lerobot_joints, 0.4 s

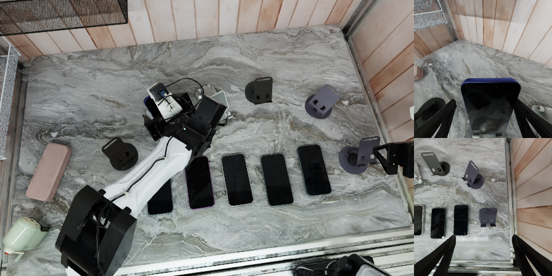R joints -38 73 67 -59 -18 -33, 264 -440 201, 51 2 -86, -2 -100 -3, 93. L joints -39 131 99 -30 -62 -57, 483 93 112, 74 53 -41, 57 -82 -3, 93. Camera 151 2 771, 33 -4 -94, -13 -99 -1
{"right_j1.pos": -37.7, "right_j2.pos": 73.3, "right_j3.pos": 66.6, "right_j4.pos": -58.6, "right_j5.pos": -18.2, "right_j6.pos": -32.5, "right_grip.pos": 100, "left_j1.pos": -39.4, "left_j2.pos": 131.3, "left_j3.pos": 99.1, "left_j4.pos": -29.5, "left_j5.pos": -61.6, "left_j6.pos": -56.9, "left_grip.pos": 100}

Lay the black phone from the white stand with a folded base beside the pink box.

{"right_j1.pos": -37.7, "right_j2.pos": 73.3, "right_j3.pos": 66.6, "right_j4.pos": -58.6, "right_j5.pos": -18.2, "right_j6.pos": -32.5, "right_grip.pos": 100, "left_j1.pos": -39.5, "left_j2.pos": 131.7, "left_j3.pos": 100.6, "left_j4.pos": -29.4, "left_j5.pos": -61.5, "left_j6.pos": -56.7, "left_grip.pos": 100}
